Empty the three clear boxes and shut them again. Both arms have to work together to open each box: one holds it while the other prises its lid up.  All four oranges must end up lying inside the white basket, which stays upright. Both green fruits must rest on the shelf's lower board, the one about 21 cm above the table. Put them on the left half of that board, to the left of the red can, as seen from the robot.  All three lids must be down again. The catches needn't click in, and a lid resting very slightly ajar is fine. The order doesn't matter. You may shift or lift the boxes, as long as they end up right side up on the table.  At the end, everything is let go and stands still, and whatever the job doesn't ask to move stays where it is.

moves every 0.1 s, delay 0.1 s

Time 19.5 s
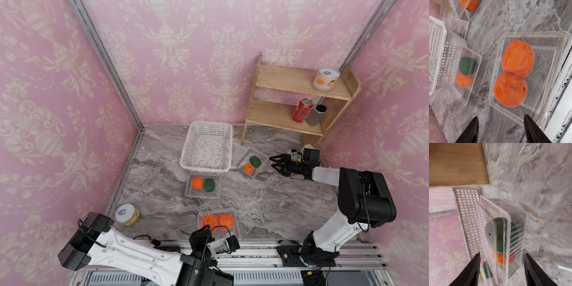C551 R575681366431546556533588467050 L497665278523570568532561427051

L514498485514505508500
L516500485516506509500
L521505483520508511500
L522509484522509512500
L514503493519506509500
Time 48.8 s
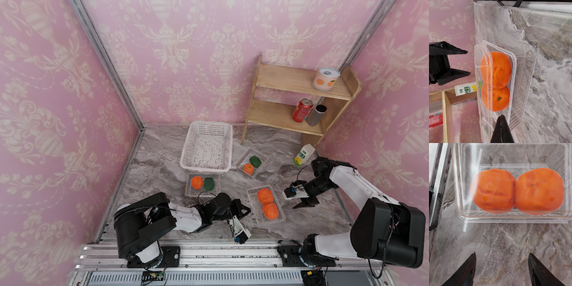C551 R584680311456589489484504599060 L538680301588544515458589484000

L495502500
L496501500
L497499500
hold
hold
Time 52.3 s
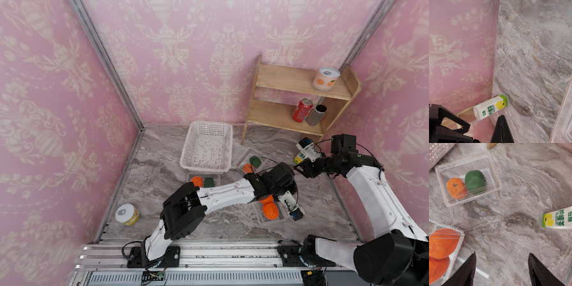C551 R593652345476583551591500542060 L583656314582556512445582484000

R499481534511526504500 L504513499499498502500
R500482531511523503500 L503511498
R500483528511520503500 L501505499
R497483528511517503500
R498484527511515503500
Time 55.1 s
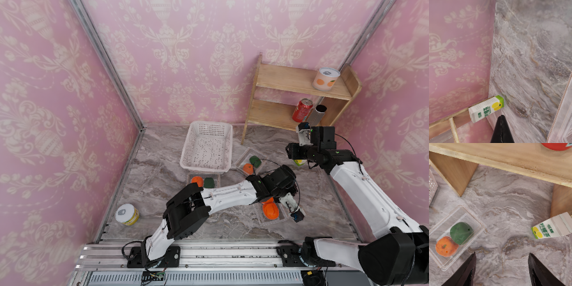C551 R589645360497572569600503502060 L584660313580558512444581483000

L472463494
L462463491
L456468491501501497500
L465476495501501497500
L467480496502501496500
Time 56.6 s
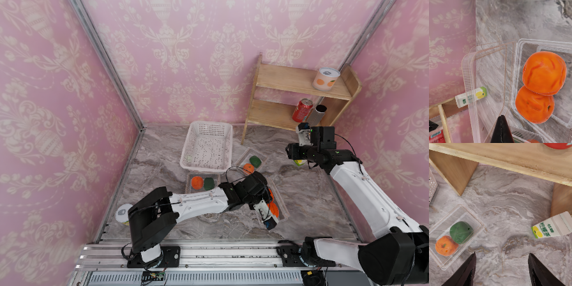C551 R589645360497573569600503502060 L560666309578562512441578481000

L524478506502501495500
L524474506502501495500
L522483504
L520491502
L520494501
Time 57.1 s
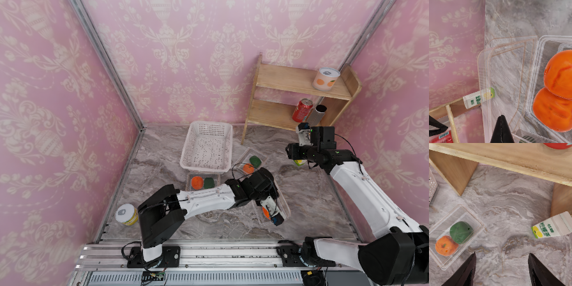C551 R589645360497573569600503502060 L567660311581557513445582483000

L519493501
L518493502
L517493503
L515495503
L511496502
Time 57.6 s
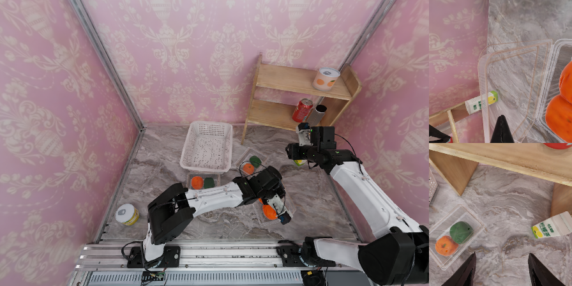C551 R589645360497573569600503502060 L573659312581558511444581483000

L510496501
L510495501
L513494502
L512495502
L509495502
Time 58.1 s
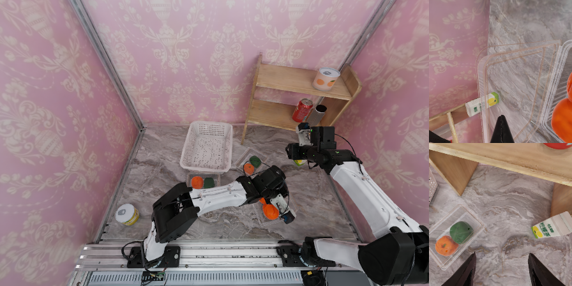C551 R589645360497573569600503502060 L576659312581558511444581483000

L506495501
L505495501
L505495501
L505495501
L504496501
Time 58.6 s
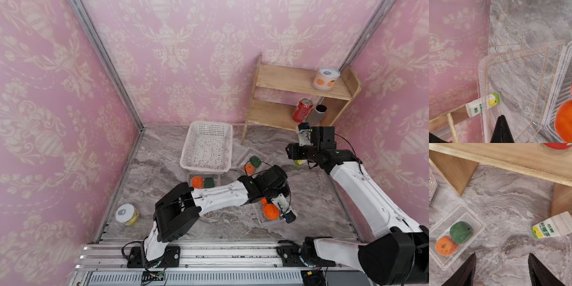C551 R589645360497573569600503502060 L577659313580558512444581483000

L503498500
hold
hold
hold
hold
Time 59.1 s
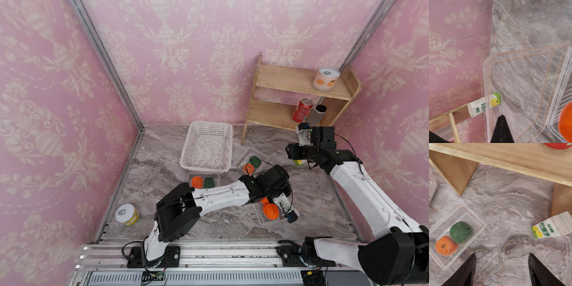C551 R589645360497573569600503502060 L578658313581558512444581483000

hold
L504500501
L508501502
L512501502
L512502502
L511502502
L511502502
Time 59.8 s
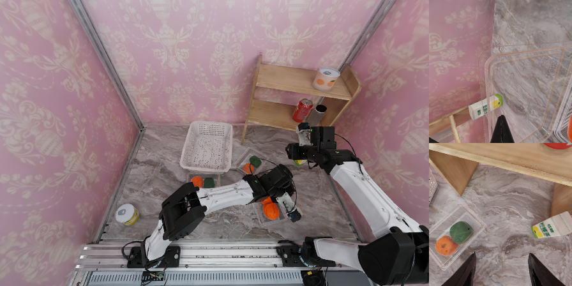C551 R589645360497573569600503502060 L582659314581558512444581483000

L507501501
L503501501
L489499498
L478497495
L469496494
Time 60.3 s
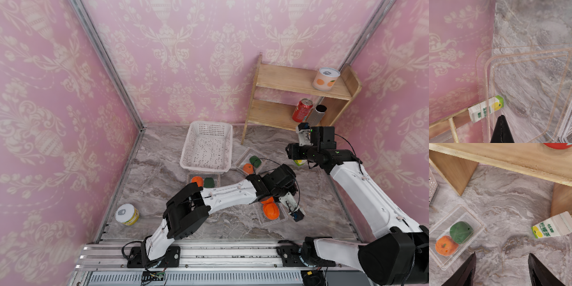C551 R589645360497573569600503502060 L583661314580559512443580482000

L466484494
L470470498499497494500
L473468504496494492500
L468474510491489491500
L462482512486486492500
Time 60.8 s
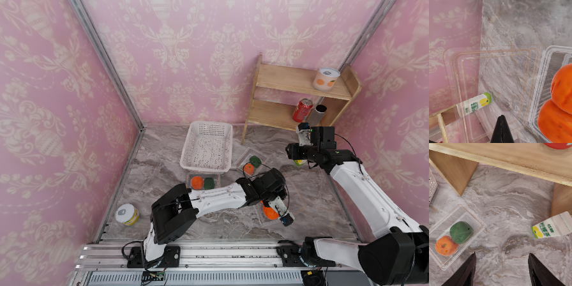C551 R589645360497573569600503502060 L571661311578562512442578475000

L457486511483484492500
L458483510482484491500
L459480508482483490500
L460480507481483489500
R490499488496502501500 L460483507481483489500
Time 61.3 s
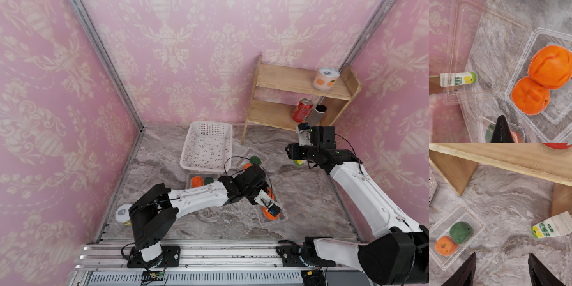C551 R589645360497573569600503502060 L556661316576562517452572449000

R480498477492504502500 L461485507482484490500
R481498477492504502500 L472487504487489491500
R481497470490506502528 L476488502489490492500
R483497464488508501528 L477489501489491492500
R478497459487509501515 L473490502489489492500
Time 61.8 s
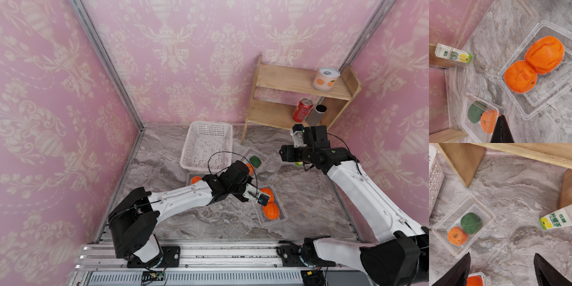C551 R580645353496579561600504501088 L543660320576561520470562427000

R476498455486509501500 L472489504489488491500
R480501453485511501500 L472488503489488491500
R483503452484512500500 L473489503489489491500
R485507452484512500500 L474490504489488491500
R486511452483513499500 L473491503489488492500
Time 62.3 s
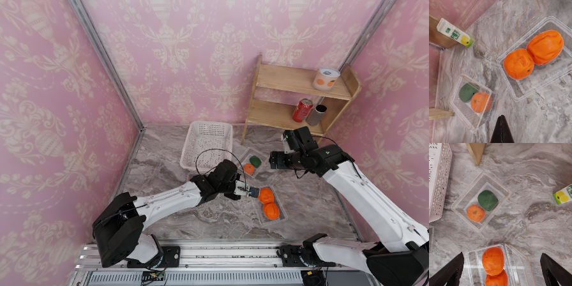C551 R567643339496587548600507496088 L533659323576560525487552415000

R488514453482513498500 L474492502490488492500
R490520454481513496500 L474492502490488492500
R494525455481514496500 L474494502489487493500
R497526458482513495500 L476495502489488493500
R502531460482514494500 L476497502489487494500
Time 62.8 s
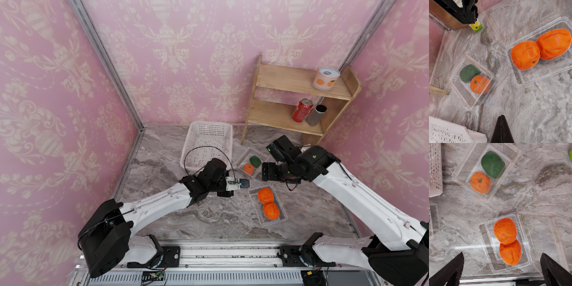C551 R559649324500595531599505486088 L524658326575559531506541409000

R504538460481514493500 L475499501489487494500
R506540461481513493500 L477499501490487495500
R507541463481512493500 L478499502490486495500
R507542466482512494500 L478499503490485496500
R508540469482511494500 L478501504490485497500
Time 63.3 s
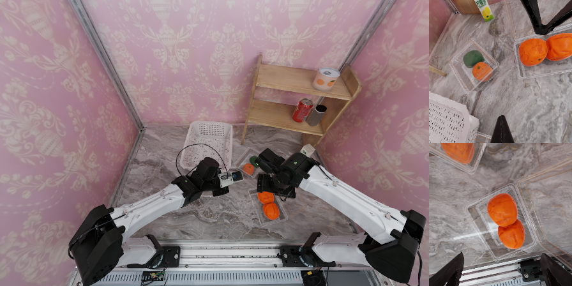C551 R558662313508599512596495473088 L518658328573559535523528407000

R508540473484510494500 L476502506489482497500
R507537478486509495500 L476502506489481497500
R507529482489507495500 L480501505492484498500
R506517486492505497500 L479501506492483498500
R505508489495504498500 L478501507491481498500
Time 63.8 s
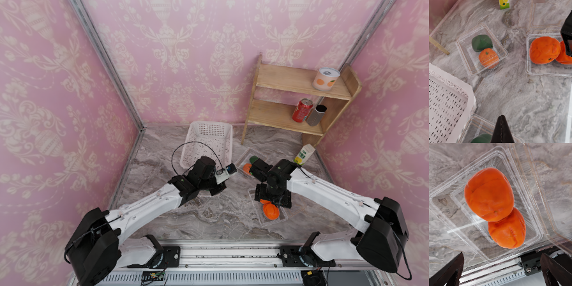C551 R559674308513599498594487467088 L513659331567562540539516409000

R506505490496503497500 L476500510490477497500
R508504489496502497500 L477498510490477497500
R509504489495502496500 L482495509493481497500
R509504488495502496500 L484492509495483497500
R508503489496502497500 L486491509497485498500
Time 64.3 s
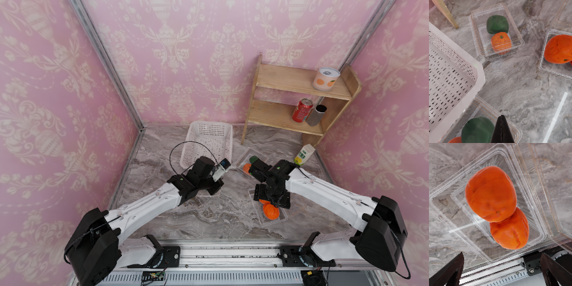C551 R559674308512599497593488466088 L507662333557568545559503420000

R507502491496501497500 L486492509497485498500
R505501494497500498500 L487493509498487498500
R503499497 L487494508497487499500
L486496509497486499500
L488496507498489499500
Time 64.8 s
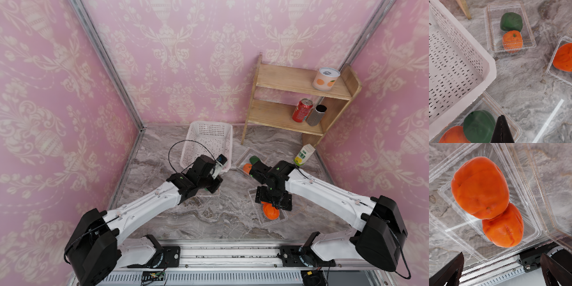C551 R561675305515599493592484465088 L504661335552570549571498429000

L491498506499493500500
L492499504500496500500
L494497504501497500500
L494496504
L495496503
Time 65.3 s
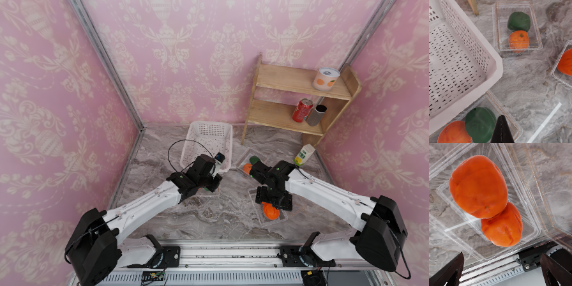C551 R561675305515599493592483465088 L503661336549571551575495434000

L495496503
L497496502
L498496501
L499496499
L500497499
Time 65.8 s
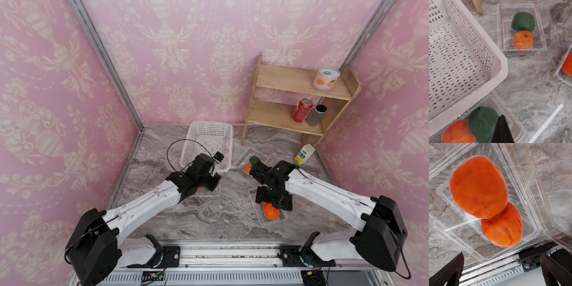C551 R561675305515599493592483466088 L502661337547571552576496436000

L500497499
hold
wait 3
R497510503
R496520506501498500500
R496528506
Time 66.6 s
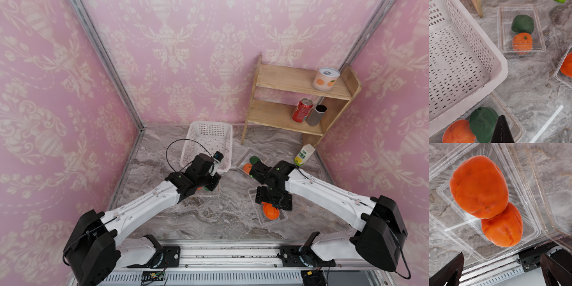C551 R561677305515599493593484466088 L502660337548570553576496436000

R497531506
R499529506
R499527506502499501500
R499519505
R499517505
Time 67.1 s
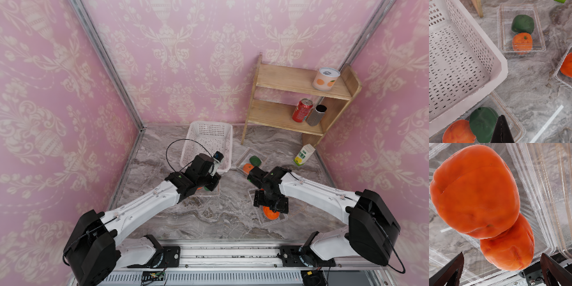C551 R561687305516598492593482468088 L502660337548570553576496436000

R500516505
R502517503
R502513503
R501511504
R501511504
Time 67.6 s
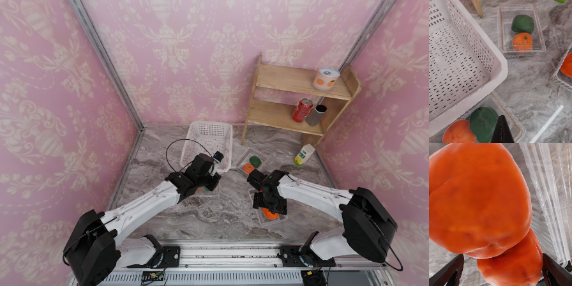C551 R561691305515599493594484469088 L502660337548570553576496436000

R502513503
R503514502
R503513502
R503510503
R502507503
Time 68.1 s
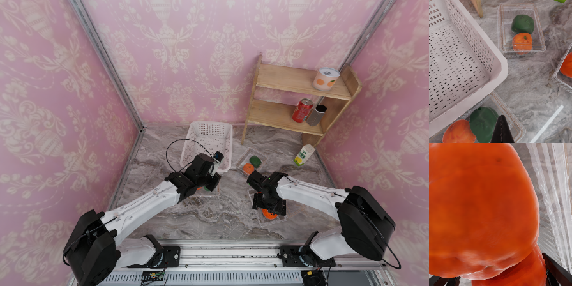C551 R561694305515599493594484469088 L502660337548570553576496436000

R502505503501500500494
R502505502501500499494
R503504502501500499489
R502504502501501499489
R502503502501501499489
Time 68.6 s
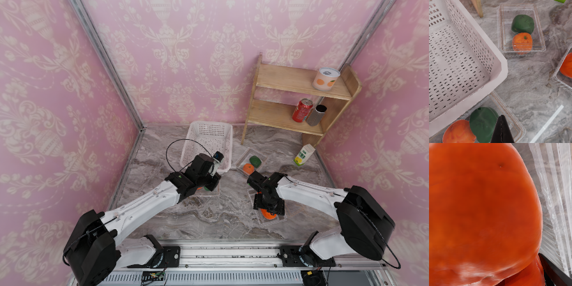C551 R561695306514599493594484469074 L502660337548570553576496436000

R502502502501500499489
R502502501501500499489
R502502501501500499489
R502502501501500499489
R502502501500500499494
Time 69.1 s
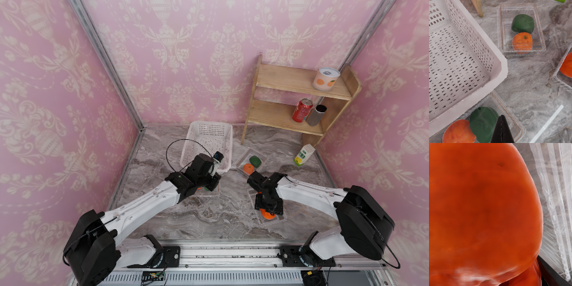C551 R561695306514599493594484469069 L502660337548570553576496436000

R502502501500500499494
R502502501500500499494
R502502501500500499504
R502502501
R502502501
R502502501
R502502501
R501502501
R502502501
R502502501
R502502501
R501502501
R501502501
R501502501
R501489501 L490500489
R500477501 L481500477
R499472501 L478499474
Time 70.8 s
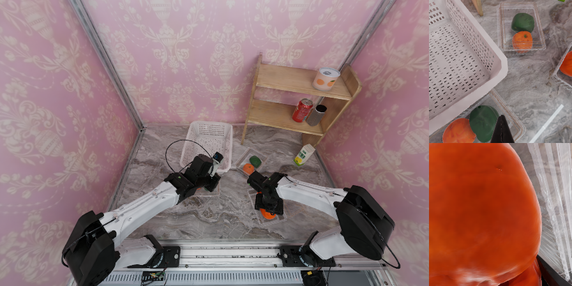C551 R562694306515599493593483469069 L499661334548570553576496436000

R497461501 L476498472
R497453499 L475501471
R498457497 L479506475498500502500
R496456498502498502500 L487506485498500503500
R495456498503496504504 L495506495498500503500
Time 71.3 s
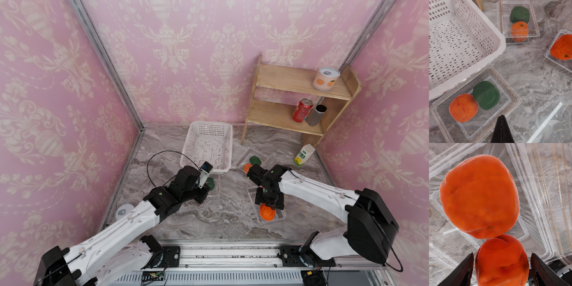C551 R560683309515599496594485468063 L491658324549568555576496435000

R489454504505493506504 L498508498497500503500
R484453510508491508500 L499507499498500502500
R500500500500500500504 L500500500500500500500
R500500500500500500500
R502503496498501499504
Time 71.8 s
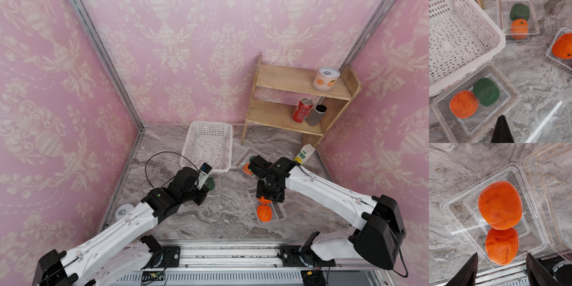C551 R558676311512599500595489471053 L490658324549569554576496435000

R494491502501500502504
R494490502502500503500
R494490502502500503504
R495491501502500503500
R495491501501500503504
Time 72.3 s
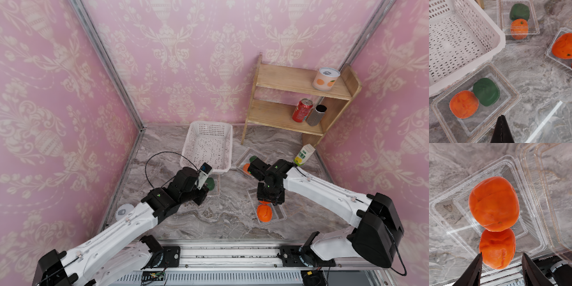C551 R558676312512599500595488471043 L490658324549569554576496435000

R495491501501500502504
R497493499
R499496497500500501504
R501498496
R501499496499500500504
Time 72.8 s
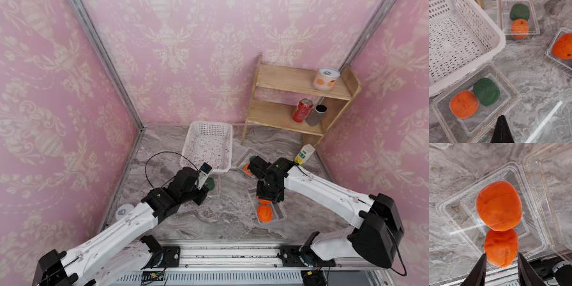C551 R557674313511599502595491471035 L490658324549569554576496435000

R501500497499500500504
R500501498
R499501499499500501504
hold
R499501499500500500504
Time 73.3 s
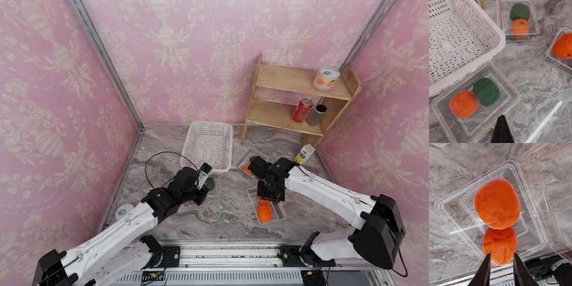C551 R557674312510599502595490470025 L490658324549569554576496435000

R500501499500500500504
hold
R500501500500500500504
hold
R500501500500500500504
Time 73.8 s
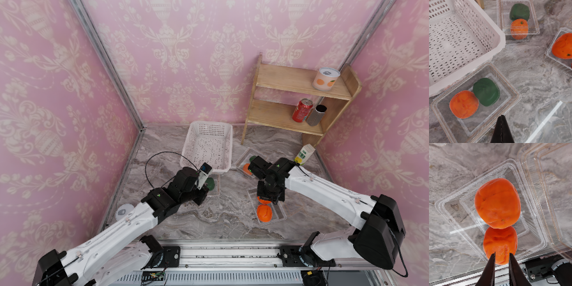C551 R557674312510599502595491470014 L490658324549569554576496435000

R500501500500500500504
hold
R500501500500500500504
hold
R500500501500500500504
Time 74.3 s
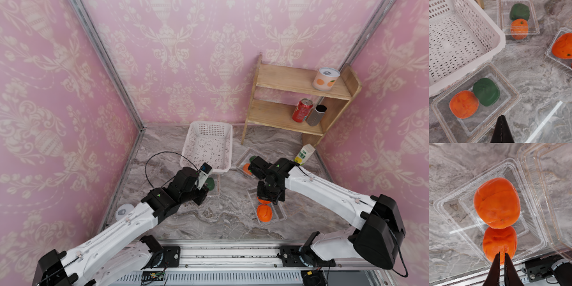C551 R557674312510599501595490470004 L490658324549569554576496435000

R499500501500500500504
hold
R499500501500500500504
hold
R498498501500496501500
R496496501500492501500
R495493500500487502500
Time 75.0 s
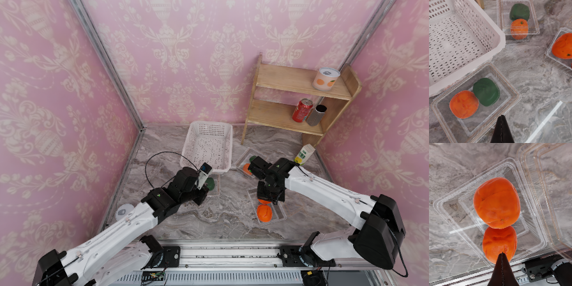C551 R557674312510599501595490471000 L490658324549569554576496435000

R493491500501484502500
R492489500501481503500
R492487501501479503500
R493487501500477503540
R493488500500476502540
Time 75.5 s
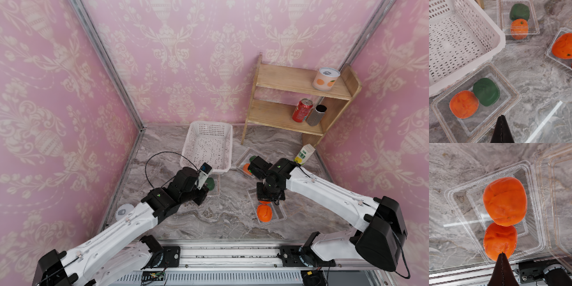C551 R555672312507600503599493490015 L490658324549569554576496435000

R494488498500474502540
R495488497500472502540
R496488497500471502540
R495489497499470501524
R495490497499469501508
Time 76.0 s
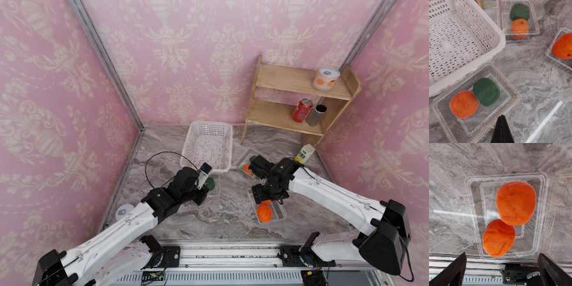C551 R554669311505600504598495519088 L490658324549569554576496435000

R496491497499469501500
R497491497499469501500
R497491497500469501500
R497491497500469501500
R497492497500469501500
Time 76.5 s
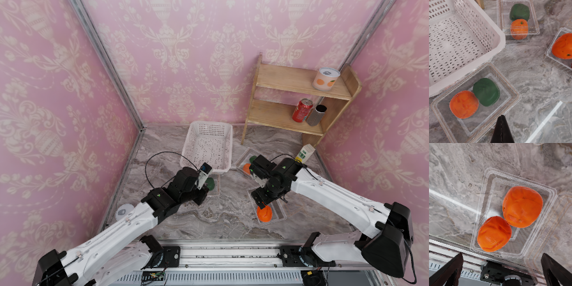C551 R554668310504600505586495551090 L490658324549568554576496435000

R497493496499469501500
R497493496499469501500
R497494496499468501500
R497494496499468501500
R497495496499468501500
